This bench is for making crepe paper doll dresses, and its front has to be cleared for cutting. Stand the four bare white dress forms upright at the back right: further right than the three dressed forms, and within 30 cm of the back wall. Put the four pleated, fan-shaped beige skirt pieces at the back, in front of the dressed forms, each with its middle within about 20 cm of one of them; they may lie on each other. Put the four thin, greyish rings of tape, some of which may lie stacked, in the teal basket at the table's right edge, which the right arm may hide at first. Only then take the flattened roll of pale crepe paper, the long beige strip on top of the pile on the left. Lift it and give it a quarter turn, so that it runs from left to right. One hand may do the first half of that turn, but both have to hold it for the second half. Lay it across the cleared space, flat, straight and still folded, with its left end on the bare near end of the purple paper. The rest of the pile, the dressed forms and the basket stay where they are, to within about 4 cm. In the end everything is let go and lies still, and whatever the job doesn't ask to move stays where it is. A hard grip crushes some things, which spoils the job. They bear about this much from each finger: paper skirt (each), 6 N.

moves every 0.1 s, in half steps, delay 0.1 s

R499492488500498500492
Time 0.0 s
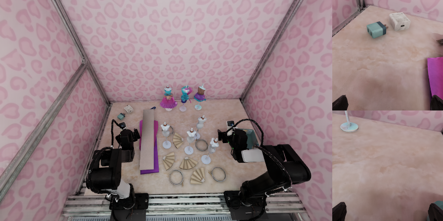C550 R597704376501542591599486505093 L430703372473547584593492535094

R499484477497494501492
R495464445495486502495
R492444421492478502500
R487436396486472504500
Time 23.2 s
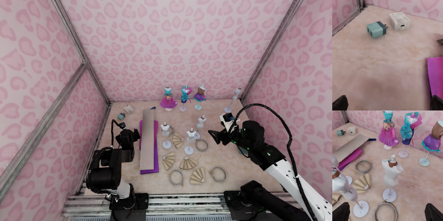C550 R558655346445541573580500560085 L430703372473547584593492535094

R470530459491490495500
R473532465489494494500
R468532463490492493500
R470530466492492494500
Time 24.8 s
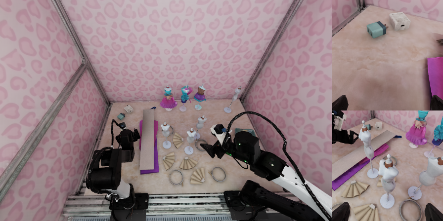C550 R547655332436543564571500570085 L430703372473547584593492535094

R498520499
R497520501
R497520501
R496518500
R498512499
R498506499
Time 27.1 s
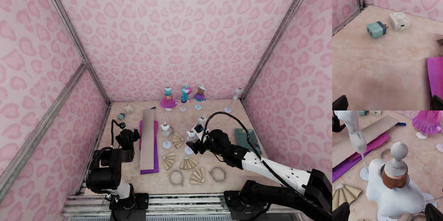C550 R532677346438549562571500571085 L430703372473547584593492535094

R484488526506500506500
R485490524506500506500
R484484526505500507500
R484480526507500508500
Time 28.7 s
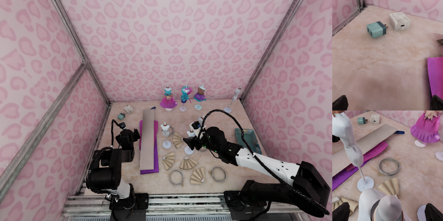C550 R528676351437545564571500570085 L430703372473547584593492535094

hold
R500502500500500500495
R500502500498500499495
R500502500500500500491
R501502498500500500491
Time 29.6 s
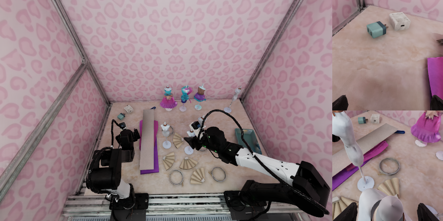C550 R528676351437545563571500570062 L430703372473547584593492535094

R501500498500500500491
R501502498500500500491
R501500498500500500491
R501500498500500500491
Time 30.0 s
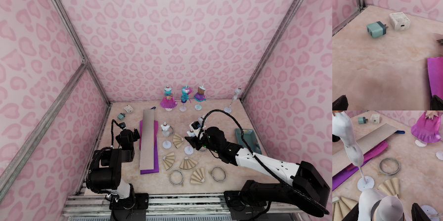C550 R528676351437545563571500570051 L430703372473547584593492535094

R501500498500500500491
R501502498500500500491
R501502498500500500491
R501502498500500500491
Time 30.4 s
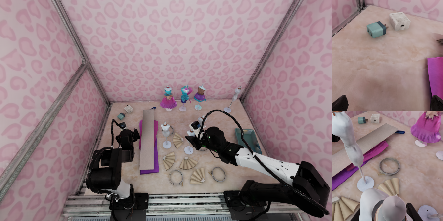C550 R528676351437545563571500570040 L430703372473547584593492535094

R500502500500500500495
R500502500500500500495
R500502500500500500495
R500502500500500500506
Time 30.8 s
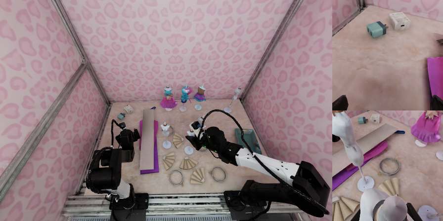C550 R528676351437545563571500570040 L430703372473547584593492535094

R501484498
R500464500
R504422500
R506380501
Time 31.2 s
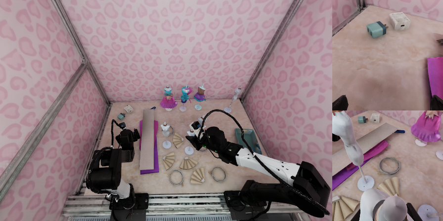C550 R529675351438547563571500570040 L430703372473547584593492535094

R535388498504504502500
R566426492502508501500
R591480487496510495500
R593508486492510494500
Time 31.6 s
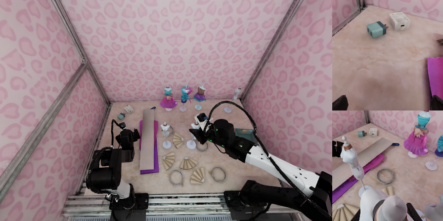C550 R536658352439541568575500567040 L430703372473547584593492535094

R591518483492506494500
R587516481492504494500
R563510484496502495500
R560506485497500496500
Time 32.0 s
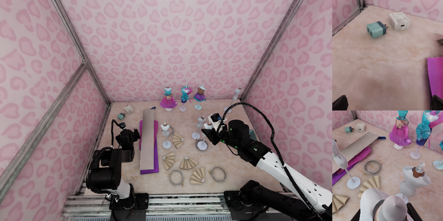C550 R552659351445543572580501560040 L430703372473547584593492535094

R565510485496500498500
R580508486495504497500
R555504486
R547504498496500498500
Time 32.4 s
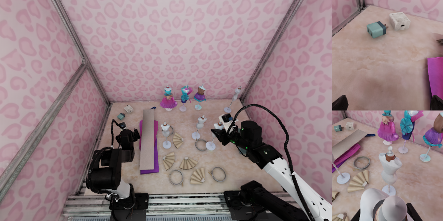C550 R565659351451544575584500554040 L430703372473547584593492535094

R547508514496500498500
R552508521496504500500
R542506540496506498500
R527502555497504501500
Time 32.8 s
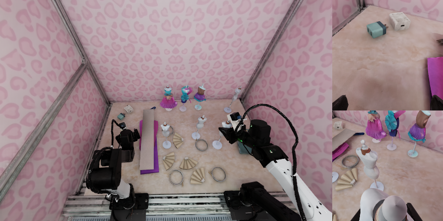C550 R575661354456546577587501549040 L430703372473547584593492535094

R522492566502506501500
R522474582508510502500
R518460589513512500500
R517456600515514501500
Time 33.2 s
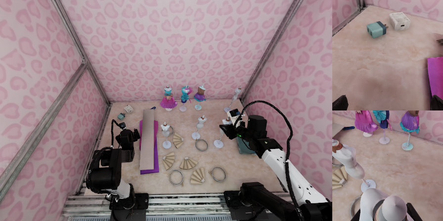C550 R578666364459550576589503546040 L430703372473547584593492535094

R518460582513514500500
R522464582512518502500
R526464588511520501500
R528466601511522501500
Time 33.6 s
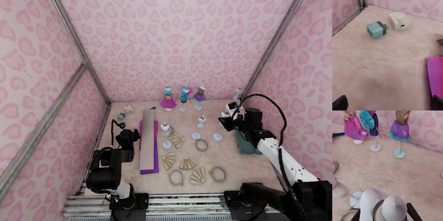C550 R580665376463549579591502541040 L430703372473547584593492535094

R526468584511518501500
R527470582511520501500
R526470587509520500500
R528468601509522500500
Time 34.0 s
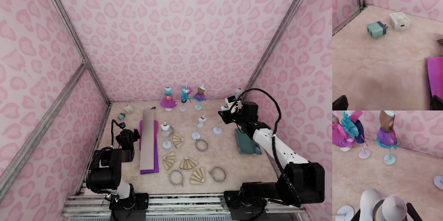C550 R583665388470549582594501534040 L430703372473547584593492535094

R524472583508520502500
R526476579508520502500
R527476585508520502500
R531474600508522502500
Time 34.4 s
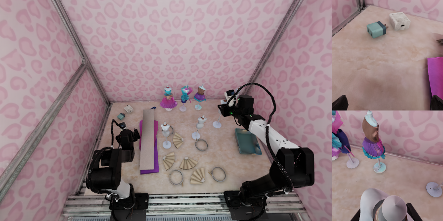C550 R585665400476548584596501527040 L430703372473547584593492535094

R528478583508520502500
R528480580506520501500
R528480583506522501500
R530480597506522501500
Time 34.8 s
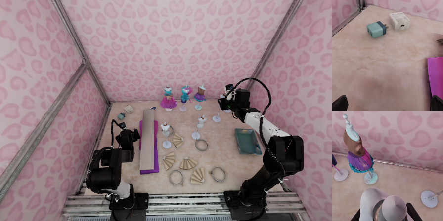C550 R588664413483547587598500519040 L430703372473547584593492535094

R528488576504520502500
R525504572500518500500
R524514574499518502500
R525518581499518502500
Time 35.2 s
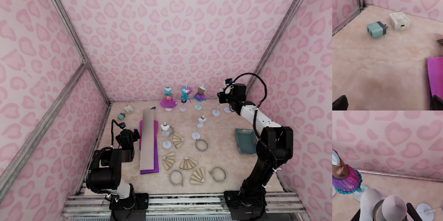C550 R590664425489545589599500512040 L430703372473547584593492535094

R521520563499514502500
R516530538497510501500
R514530521500508500500
R513528518502506501500
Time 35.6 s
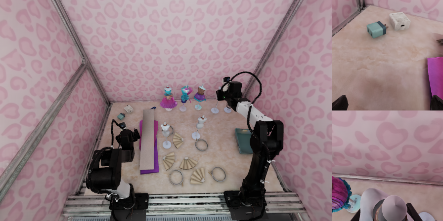C550 R591669432492547588600500508040 L430703372473547584593492535094

R511530517502506501500
R510532515502506501500
R511534513
R510530510
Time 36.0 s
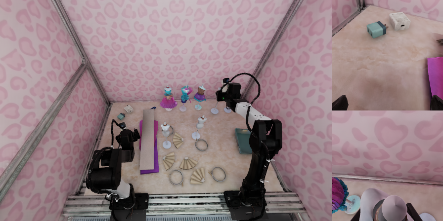C550 R591672432493546588600500508040 L430703372473547584593492535094

R510528512
R510526512
R510528512
R510524510
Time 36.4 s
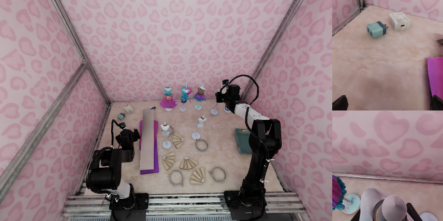C550 R591675432493546589600500508040 L430703372473547584593492535094

R510520510
R510514510
R510512510
R510512507
